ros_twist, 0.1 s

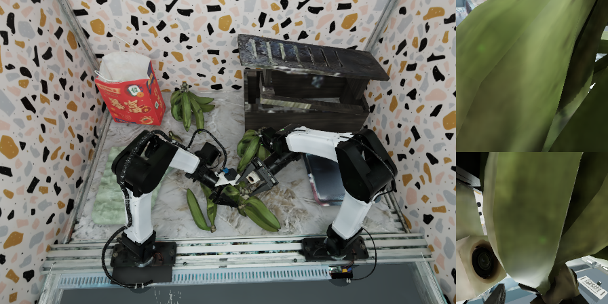R 149 -14 168, -56 80 -22, -70 -60 -39, 51. L 169 -3 52, -47 -82 -33, -88 46 12, 62. Camera -179 46 851, 56 -2 -83, -3 -100 0

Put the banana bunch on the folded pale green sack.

right_twist: {linear: {x: -0.021, y: -0.030, z: 0.055}, angular: {x: 0.15, y: -0.05, z: 0.13}}
right_gripper: {position: 0.049}
left_twist: {linear: {x: -0.003, y: 0.004, z: -0.007}, angular: {x: 0.00, y: 0.00, z: 0.00}}
left_gripper: {position: 0.056}
